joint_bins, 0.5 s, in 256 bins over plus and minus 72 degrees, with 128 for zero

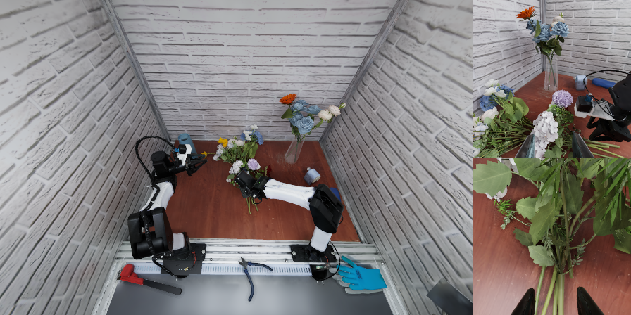R joints 54 104 74 -36 23 27, 301 -4 90, 53 6 -84, 33 -93 14, 31. L joints 15 78 46 30 80 1, 339 219 295, 41 -91 0, -91 -41 2, 29. Camera -131 64 894, 63 0 -78, 1 -100 1

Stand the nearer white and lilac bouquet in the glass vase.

128 128 129 127 128 128 88 128 128 128 128 128 128 85
